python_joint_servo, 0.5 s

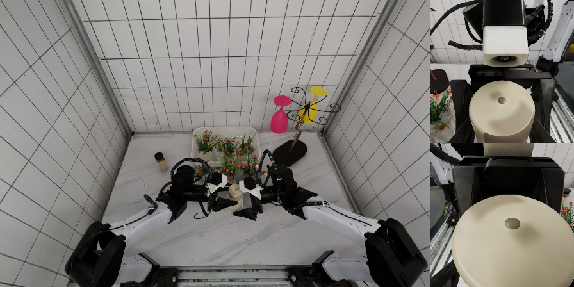R joints 32 76 40 5 -54 -24, 214 -9 200, -1 95 -32, 100 1 -1, 93. L joints -32 76 37 23 56 11, 216 0 234, 0 -99 -15, -100 0 3, 52. Camera -129 53 905, 66 1 -75, 0 -100 -2
right.servo_j([0.567, 1.324, 0.706, 0.083, -0.938, -0.424])
right.gripper.move(0.093)
left.servo_j([-0.553, 1.318, 0.654, 0.401, 0.972, 0.188])
left.gripper.move(0.052)

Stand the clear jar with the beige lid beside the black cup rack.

right.servo_j([0.581, 1.339, 0.710, 0.114, -0.922, -0.395])
left.servo_j([-0.553, 1.307, 0.654, 0.401, 0.980, 0.188])
left.gripper.move(0.011)
